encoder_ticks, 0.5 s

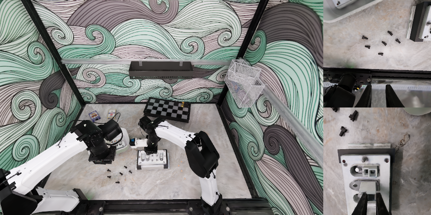R joints 44 113 89 -60 -14 -45, 256 3 94, -9 25 -96, 100 1 -9, 13. L joints -39 76 76 -90 0 -42, 156 177 200, 0 1 -100, 4 -100 -1, 21. Camera -123 -65 854, 69 -1 -72, 0 -100 1
2549,3335,3064,1364,1887,1536,13,1607,2917,2908,1026,2044,1572,21

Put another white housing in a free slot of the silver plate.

2539,3338,3059,1370,1888,1528,0,1607,2917,2908,1026,2044,1572,20
